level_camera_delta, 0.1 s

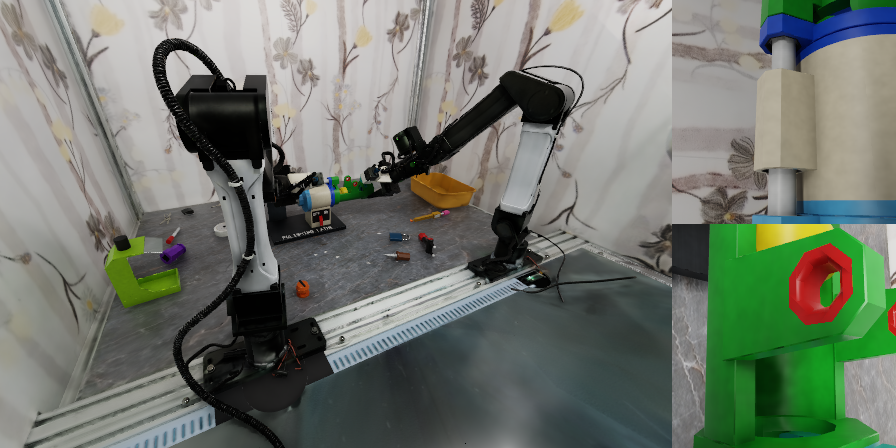R 107 325 838, -74 57 35, -27 -73 63, 56. L -110 278 737, 36 30 88, 17 91 -38, 20. Camera 430, 0 48 88, 100 0 0

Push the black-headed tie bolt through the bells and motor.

R485490484502490505459 L525499494526515509480
